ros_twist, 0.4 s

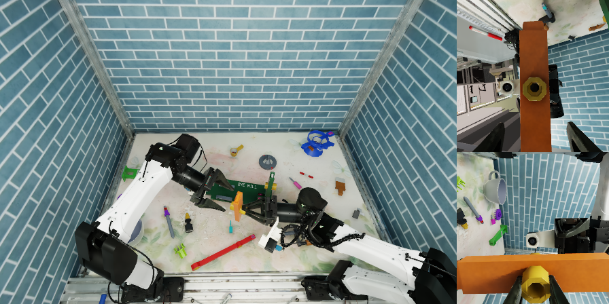R 174 2 262, 11 99 -6, -10 7 99, 26. L 192 62 303, -27 -84 -48, 92 -38 14, 65. Camera -126 62 903, 64 -1 -77, -1 -100 1

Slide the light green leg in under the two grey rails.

right_twist: {linear: {x: -0.001, y: 0.000, z: 0.000}, angular: {x: 0.00, y: 0.00, z: 0.00}}
right_gripper: {position: 0.012}
left_twist: {linear: {x: 0.002, y: 0.020, z: -0.007}, angular: {x: 0.04, y: -0.20, z: 0.00}}
left_gripper: {position: 0.066}
